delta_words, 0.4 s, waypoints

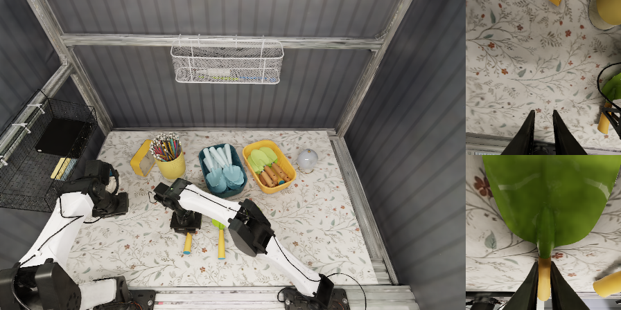R -158 873 324, 0 99 -17, 100 0 -1, 19. L -380 766 363, -2 97 24, 99 -2 17, 28. Camera 893, 0 79 62, 100 0 0

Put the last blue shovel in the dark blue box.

R right 1 down 3 near 5 tipnear 1 close 19 L right 3 up 1 near 3 tipright 1 close 1
